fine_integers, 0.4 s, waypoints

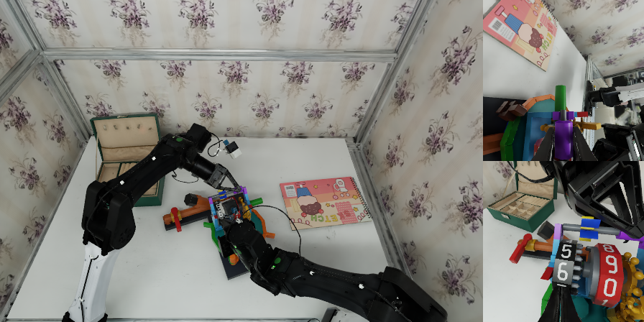R 267 -26 151, 77 48 -42, 50 -86 -6, 0. L 370 -58 175, -27 -84 -46, -61 -22 76, 17. Camera -113 -62 867, 65 -1 -76, 0 -100 2
26704,-2624,15079,-23272,-5829,-14667,0,37040,-5835,17452,18708,-8529,1395,1653

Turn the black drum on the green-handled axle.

27179,-2732,16782,-22815,-5400,-15408,0,37053,-5826,17429,18721,-8541,1405,0
